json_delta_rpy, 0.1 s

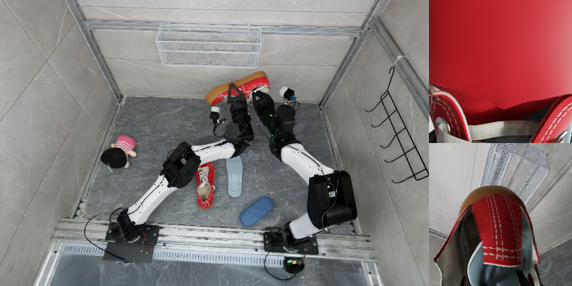R 463 -145 335, 90 43 10, 25 -31 -92, 25. L 486 -63 322, 88 29 37, -43 17 89, 86. Camera -174 -27 938, 56 3 -83, 6 -100 0

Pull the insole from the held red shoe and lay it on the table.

{"right": {"position": {"x": -0.6, "y": 0.1, "z": 0.1}, "rotation": {"roll": -0.2, "pitch": 2.6, "yaw": -0.7}, "grip": 0.24}, "left": {"grip": 0.48}}
